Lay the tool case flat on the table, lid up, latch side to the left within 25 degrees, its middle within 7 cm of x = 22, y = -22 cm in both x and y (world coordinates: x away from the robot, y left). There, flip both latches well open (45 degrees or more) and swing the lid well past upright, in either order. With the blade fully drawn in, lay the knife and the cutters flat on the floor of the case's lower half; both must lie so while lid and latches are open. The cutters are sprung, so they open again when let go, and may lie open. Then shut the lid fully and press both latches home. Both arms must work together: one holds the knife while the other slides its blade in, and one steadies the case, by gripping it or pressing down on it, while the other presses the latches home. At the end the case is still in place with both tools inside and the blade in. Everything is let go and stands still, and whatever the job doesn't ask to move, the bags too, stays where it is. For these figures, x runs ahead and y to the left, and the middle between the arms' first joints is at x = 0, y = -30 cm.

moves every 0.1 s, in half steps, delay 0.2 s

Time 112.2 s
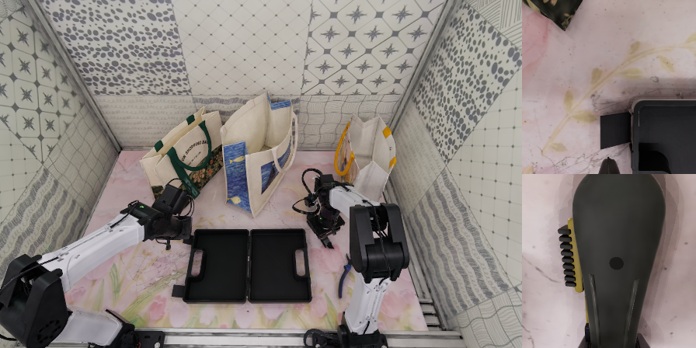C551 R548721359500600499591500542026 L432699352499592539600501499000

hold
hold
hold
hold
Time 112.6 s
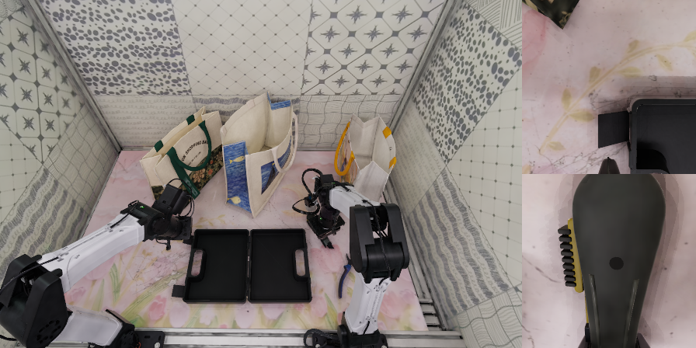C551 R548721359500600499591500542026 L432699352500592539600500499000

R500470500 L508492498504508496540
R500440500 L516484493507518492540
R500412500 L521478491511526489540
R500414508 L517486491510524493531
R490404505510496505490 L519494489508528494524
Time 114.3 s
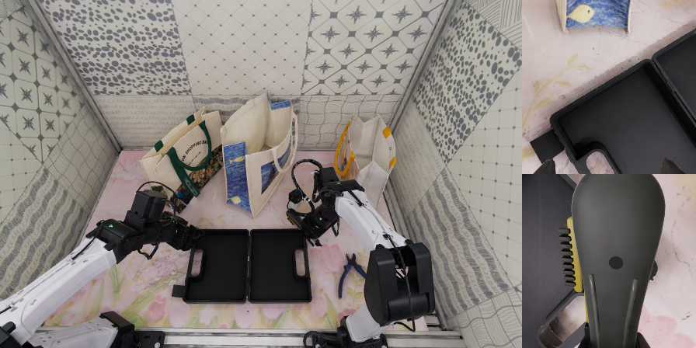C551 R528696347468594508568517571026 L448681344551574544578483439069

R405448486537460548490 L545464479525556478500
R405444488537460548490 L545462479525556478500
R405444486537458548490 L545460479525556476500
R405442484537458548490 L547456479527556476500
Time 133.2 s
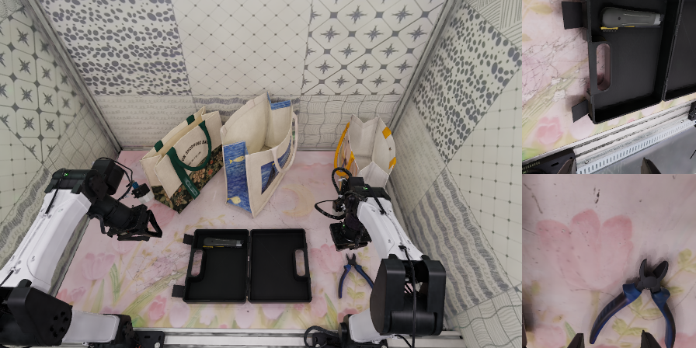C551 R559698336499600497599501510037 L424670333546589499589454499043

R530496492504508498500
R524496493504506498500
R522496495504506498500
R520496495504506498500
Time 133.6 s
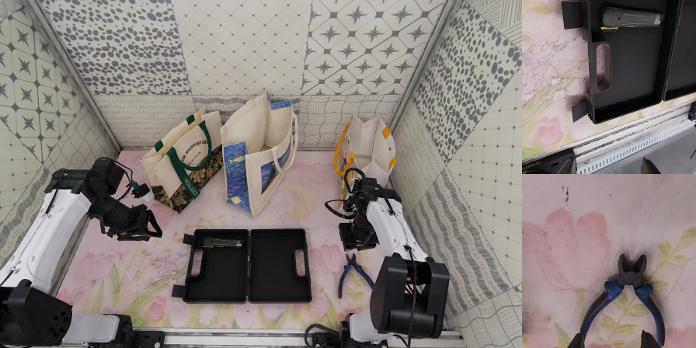C551 R564698336499600497600501504037 L424670333546589499589454499043

R522496495504506498500
R522496497504506498500
R516496497
R508496500
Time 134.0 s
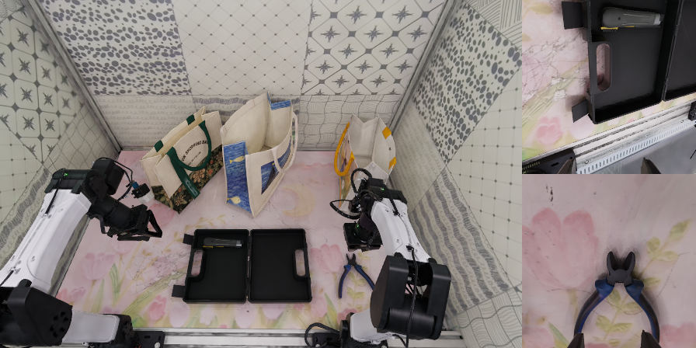C551 R567698335499600497600501500037 L424670333546589499589454499043

R504496500
R504496500
R504496500
R504496500
R504496500
R504496500
R502496500
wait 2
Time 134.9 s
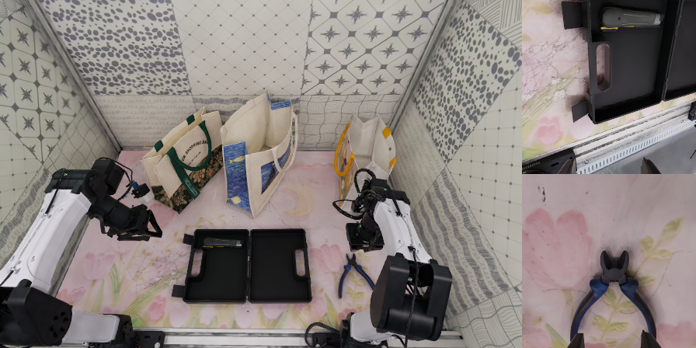C551 R567698335499600498600501499037 L424670333546589499589454499043

R502504498
R502504498
R500504496
hold
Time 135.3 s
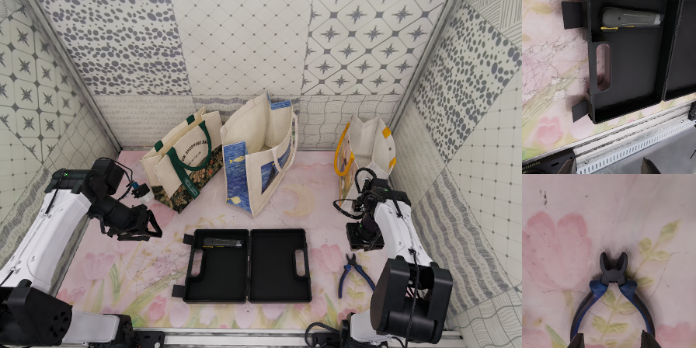C551 R568697336499600499600501499037 L424670333546589499589454499043

hold
hold
hold
hold
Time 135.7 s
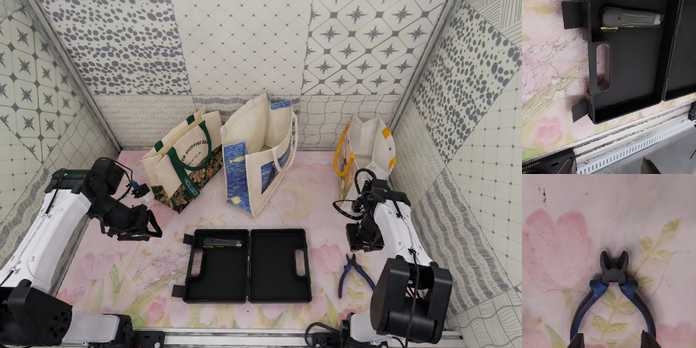C551 R567698335499600499600501499037 L424670333546589499589454499043

R502530500500500500519
R504558498500500500519
R504560498500500500511
R506560506
R507558516
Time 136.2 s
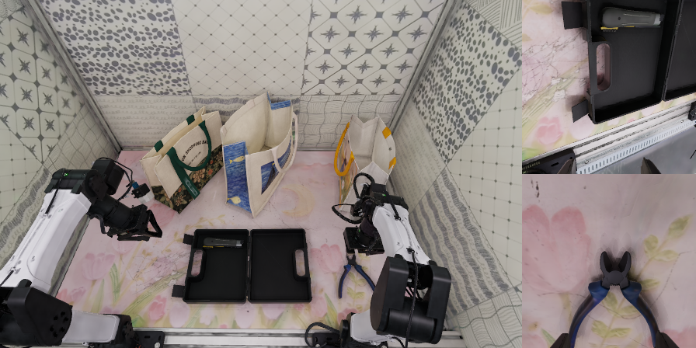C551 R567704333499600497600501499055 L424670333546589499589454499043

R507552514
R505550512
R505542514
R503542510
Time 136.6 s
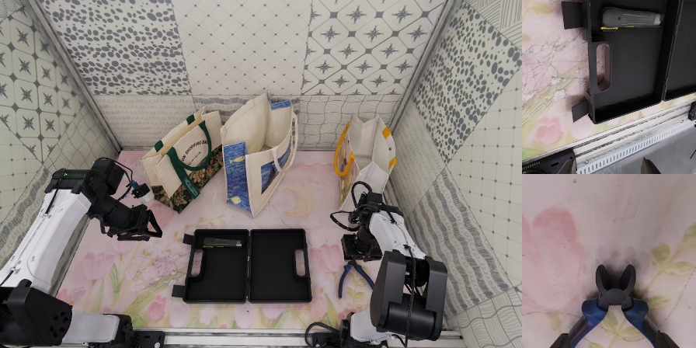C551 R568711333499600499600501499056 L424670333546589499589454499043

R502532508
R502528506
R502526506
R502528502
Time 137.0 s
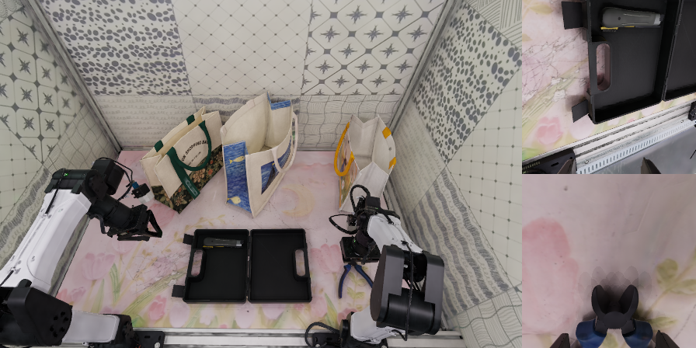C551 R568716334500600500600500499056 L424670333546589499589454499043

R502530500
R502528500
R502528502
R502522502
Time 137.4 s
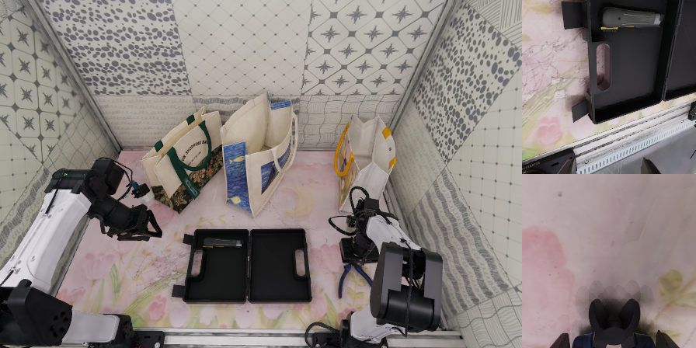C551 R568719334500600500600500499056 L424670333546589499589454499043

R502516500
R500512500
R500510498
R500510496
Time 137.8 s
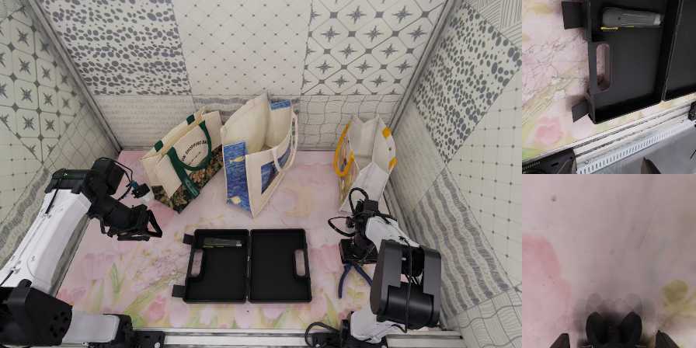C551 R568720335500600501600500499056 L424670333546589499589454499043

R500510496
R500510496
R500506496
hold
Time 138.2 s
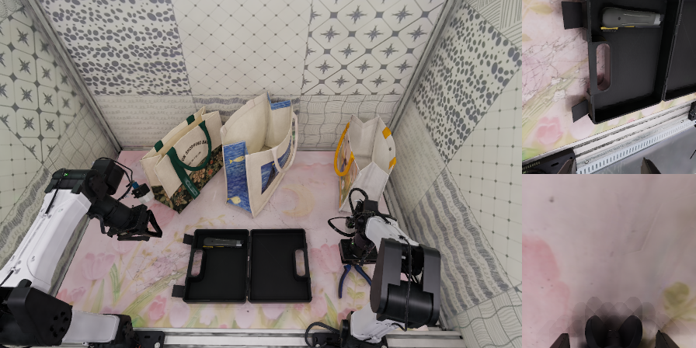C551 R568721335499600500600501499056 L424670333546589499589454499043

hold
hold
R500500500500502500460
R500500500500502500460
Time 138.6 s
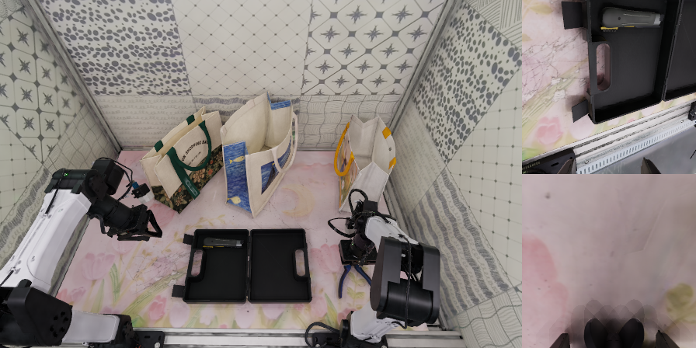C551 R568721334499600499600501499056 L424670333546589499589454499043

R500500500498500500462
R500500492496500500477
R498500492496500500477
R498500494496500500477
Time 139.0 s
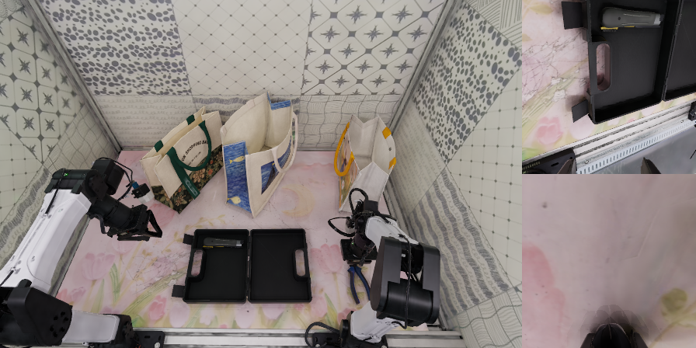C551 R569721335500600501600500499024 L424670333546589499589454499043

R498500494
R498500494
R498500494
R498500494
R498500494
R498500494
R498500494
R498500494
R498500494
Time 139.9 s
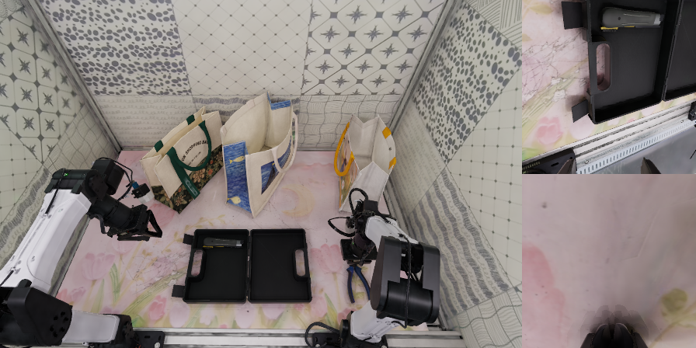C551 R569721335500600500600500499024 L424670333546589499589454499043

hold
R500498504
R503498512506502500490
R503498514508502500490
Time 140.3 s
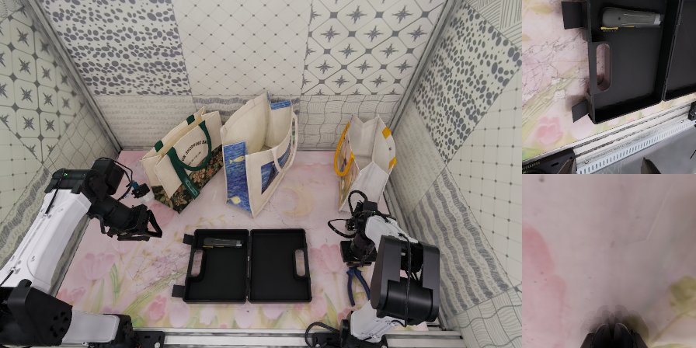C551 R568722333499600496600501499024 L424670333546589499589454499043

R503498514506502500490
R503498514506500498490
R503498510
R503498510
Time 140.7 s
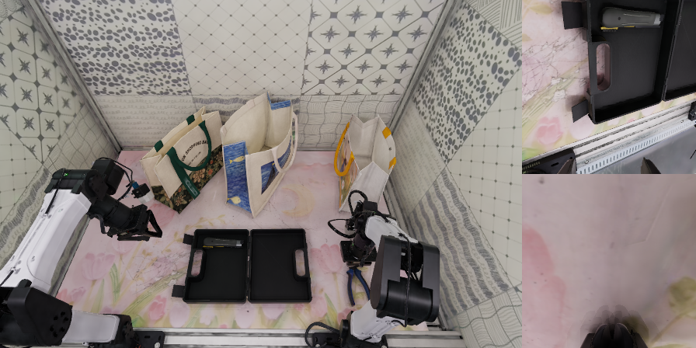C551 R568722333499600497600501499024 L424670333546589499589454499043

R502498508
R502498508
R502498508
R502498508
R502498506
R502498506
R500498506
R500498506
R500450506
R502400506
R478368505
R449360491
R418414469486500505490
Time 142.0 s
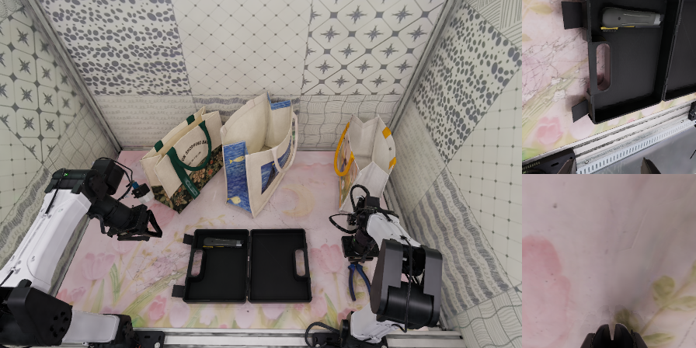C551 R569711339501600505600499499024 L424670333546589499589454499043

R407464454478504505490
R407496454478508503490
R434498464482510501490
R436500474486512501490
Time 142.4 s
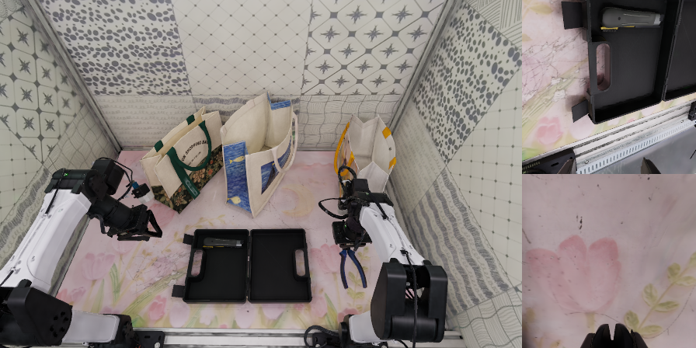C551 R555700339500600505600500503024 L424670333546589499589454499043

R431500480488510501490
R419502485490510501490
R433502488490508499490
R437502492492510498490
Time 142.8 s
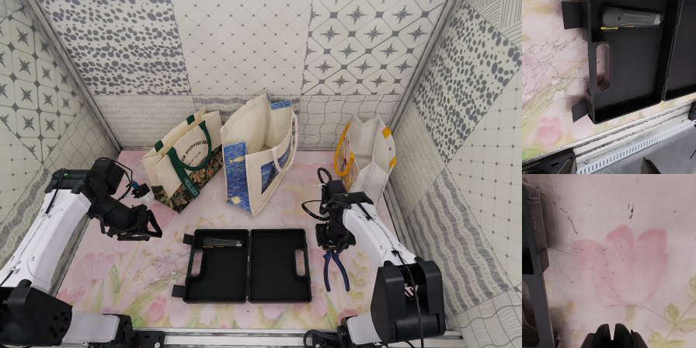C551 R543700337499600503600501503024 L424670333546589499589454499043

R432500496492510498490
R420500499494510498490
R436500498494508498490
R438502498494510498490
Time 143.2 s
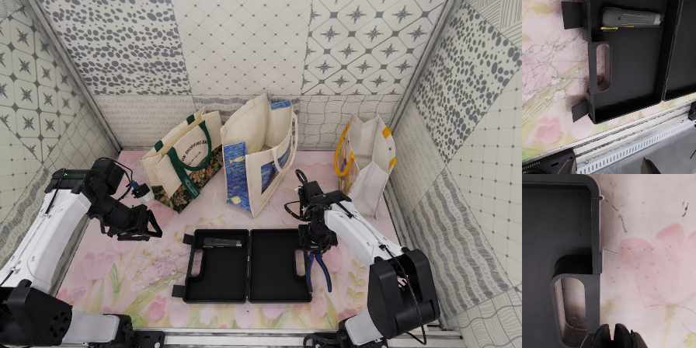C551 R530701338499600502600501503024 L424670333546589499589454499043

R434502496494510496490
R420502499494508496490
R436502496494506496490
R440502498494508496490
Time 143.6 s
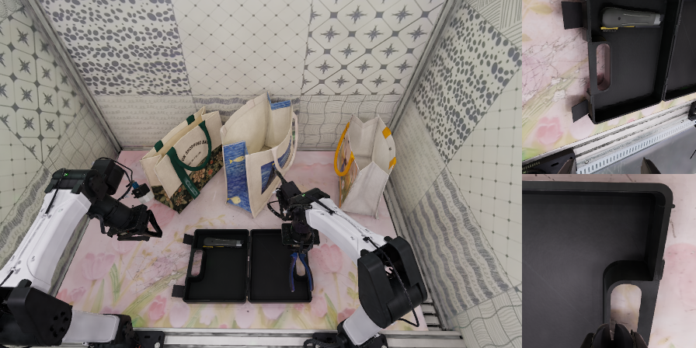C551 R518702338498600502600502502024 L424670333546589499589454499043

R438502496494508496490
R424504497494506494490
R437504492494504494490
R441506492494506492490
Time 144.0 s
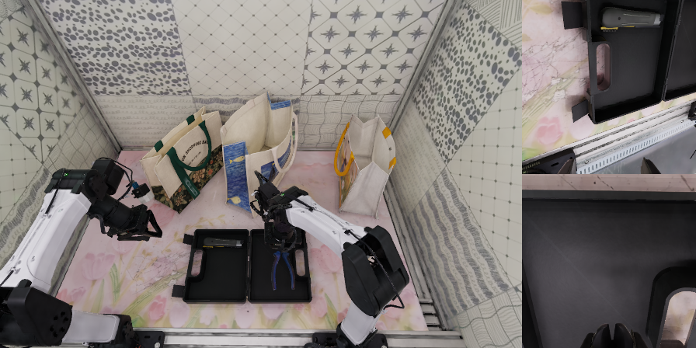C551 R506702340497600503600503501024 L424670333546589499589454499043

R442504494494508492490
R428504496494506492490
R443506491494504492490
R447508489493504490490
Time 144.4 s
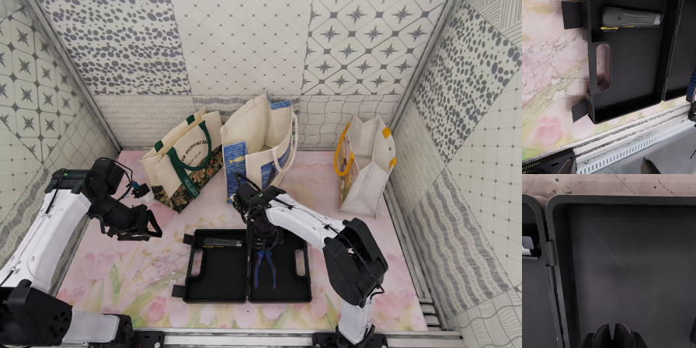C551 R493702341497600503600503501024 L424670333546589499589454499043

R445508489491506491490
R433506492493504490490
R445508491493504490490
R459508486493504490490
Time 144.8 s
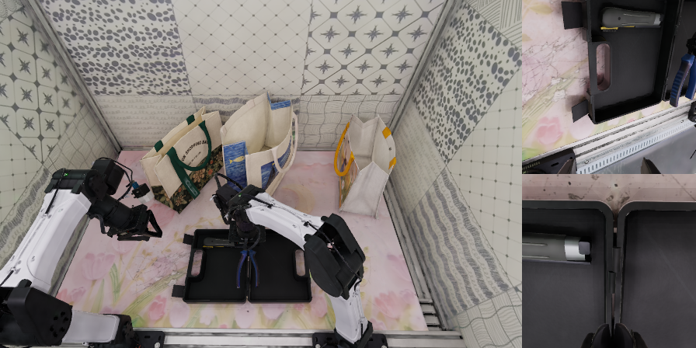C551 R480703342496600503600504500024 L424670333546589499589454499043

R473508488491504489490
R475506489491504489490
R477508489493502488490
R485508485493502488490
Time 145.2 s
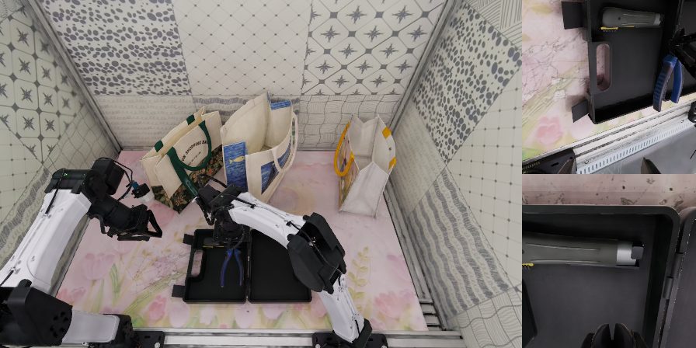C551 R470703342496600503600504500024 L424670333546589499589454499043

R493510484493502488490
R497508486493502488490
R497508488493502488490
R497508490493500488490
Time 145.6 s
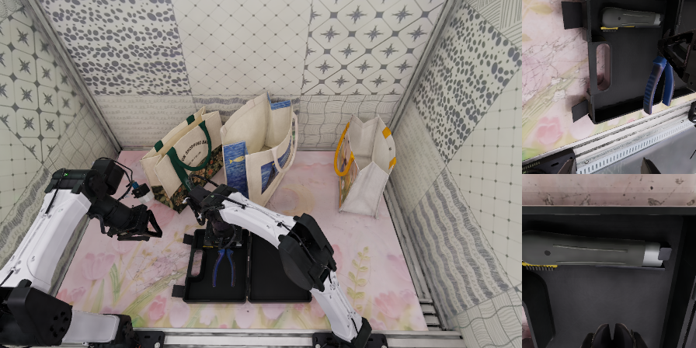C551 R467703342496600503600504499024 L424670333546589499589454499043

R497510488493500488490
R501510488493500488490
R507510486493500488490
R511508485495500488490
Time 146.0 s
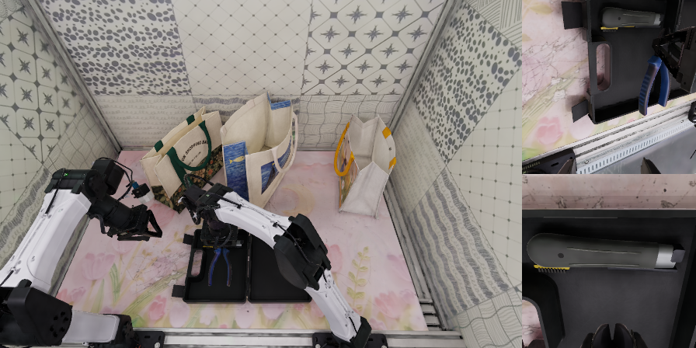C551 R464703343496600503600504499024 L424670333546589499589454499043

R513508487495500490490
R513508487495500490490
R513508489495500490490
R513508489495500490490
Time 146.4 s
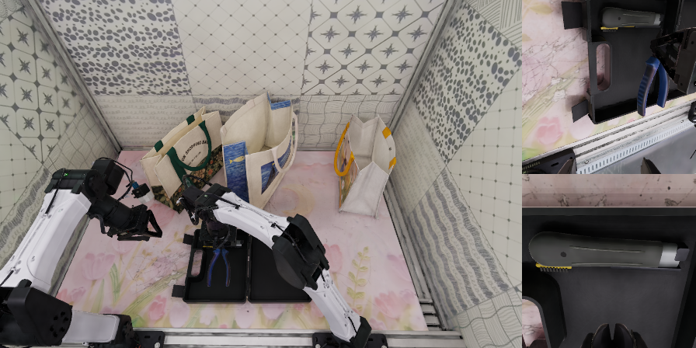C551 R464703342497600503600503499024 L424670333546589499589454499043

R513508489495500490490
R509506491496500492490
R506504496
hold
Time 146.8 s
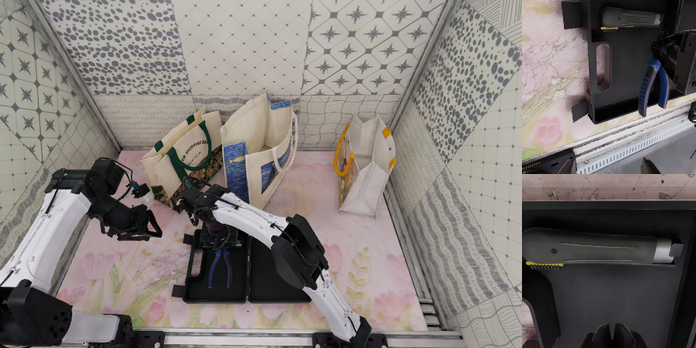C551 R465705341501600500600499499024 L424670333546589499589454499043

hold
hold
hold
hold
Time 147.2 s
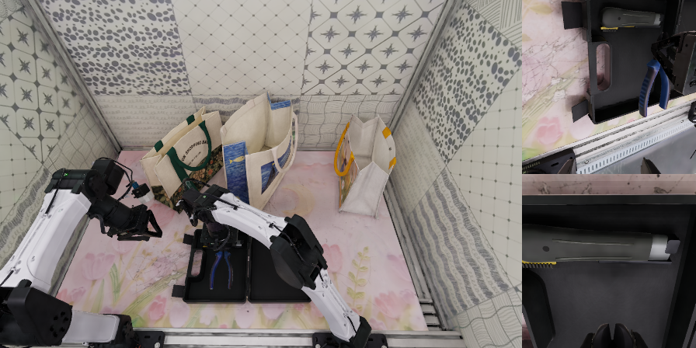C551 R466705341501600500600499499024 L424670333546589499589454499043

R498520500
R498540500
R498538498
R500548496498500500490
R496546498
R496542498
R498540498
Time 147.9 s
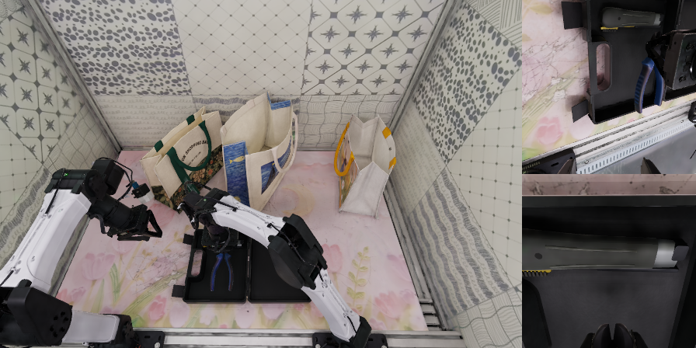C551 R466710341501600500600499499024 L424670333546589499589454499043

R498536498
R500536498
R500530496
R500530496
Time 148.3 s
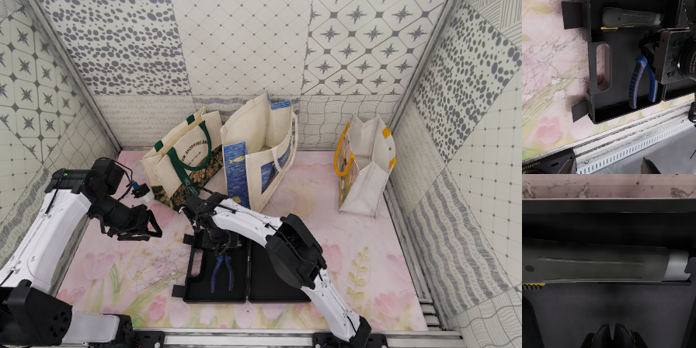C551 R465714341501600500600499499024 L424670333546589499589454499043

R502530496
R502534496
R502536496
R502530496
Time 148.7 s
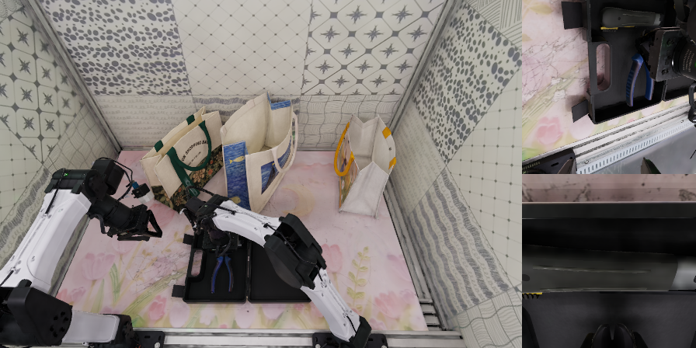C551 R465716341501600501600499499024 L424670333546589499589454499043

R504522496
R504516494
R504514494
R504514494
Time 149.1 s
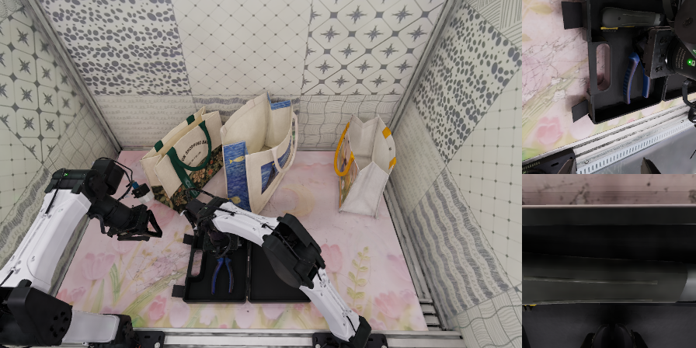C551 R465718341501600501600499499024 L424670333546589499589454499043

R506514494
R504512494
R502506496
hold
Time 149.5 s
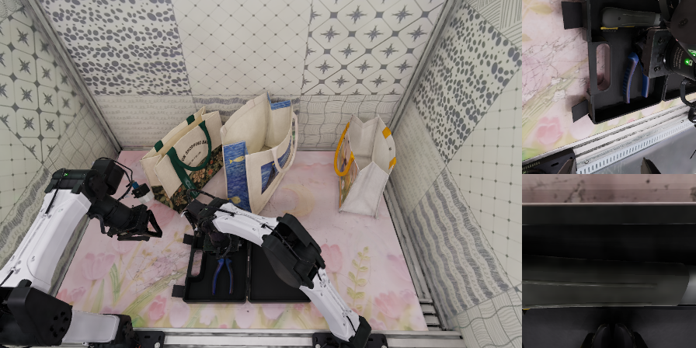C551 R466719340502600500600498499024 L424670333546589499589454499043

hold
hold
hold
hold
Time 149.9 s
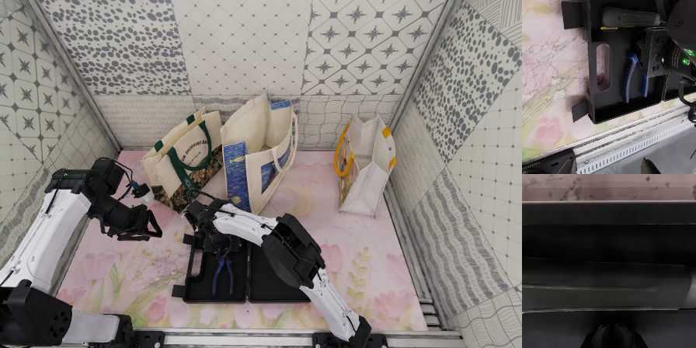C551 R466720340501600500600499499024 L424670333546589499589454499043

R500498500500500500521
R500498500500500500521
R500498500500500500519
hold
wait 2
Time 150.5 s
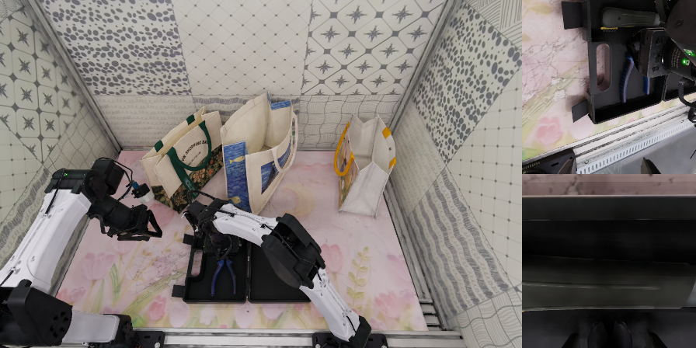C551 R465720340501600499600499499043 L424670333546589499589454499043

hold
hold
R500452502
R500404504
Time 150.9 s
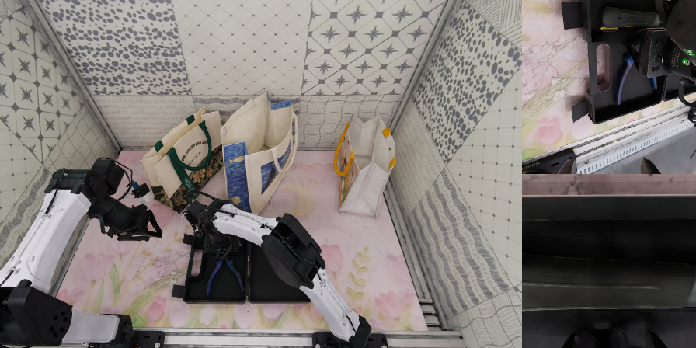C551 R466719340501600499600499499043 L424670333546589499589454499043

R526378500503500510500
R556378493503500518500
R589422479499500522500
R593456486502500528500
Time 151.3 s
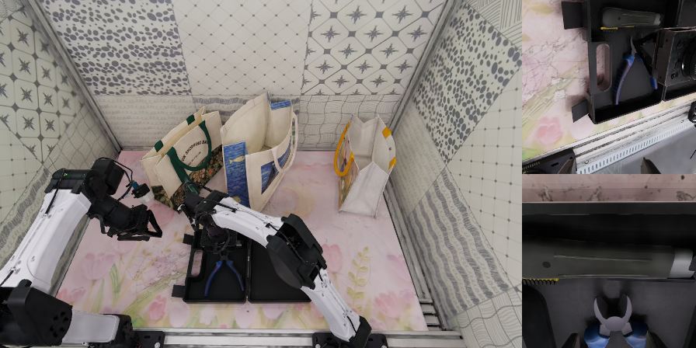C551 R467707339497600500600503499043 L424670333546589499589454499043

R582488493504500532500
R544500503506496530500
R532500506508494534500
R537496508510494537500
